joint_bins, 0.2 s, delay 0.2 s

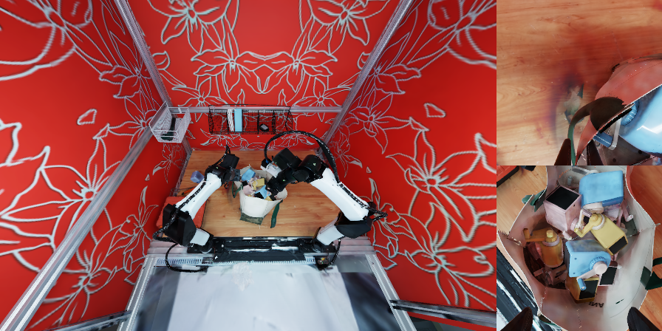R joints 50 91 112 -84 0 0, 216 -42 305, 29 36 -89, 77 -64 0, 77. L joints -25 82 74 -47 -10 -16, 343 163 197, 57 -10 -82, -12 -99 3, 12. Camera -149 80 879, 64 -1 -77, -1 -100 1

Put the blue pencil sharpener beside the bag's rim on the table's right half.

128 128 128 128 128 128 216 129 128 128 129 129 128 0
